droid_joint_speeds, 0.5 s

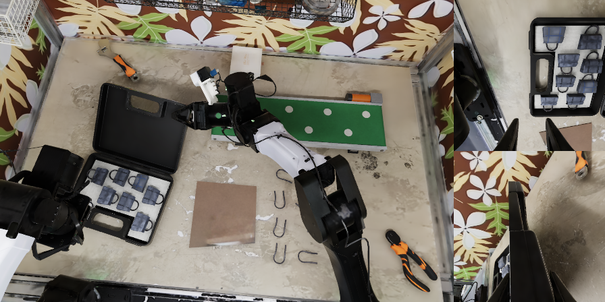R joints 32 141 105 6 -50 32, 451 137 114, 6 95 -30, 54 -28 -79, 40. L joints -9 61 61 -86 -5 -86, 154 300 177, 5 9 -99, 98 -22 3, 30. Camera 62 -3 875, 37 2 -93, 8 -100 1

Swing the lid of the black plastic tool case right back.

[-0.02, 0.07, 0.05, 0.01, -0.02, 0.07, 0.58, 0.00, 0.00, 0.00, 0.00, 0.00, 0.00, 0.68]
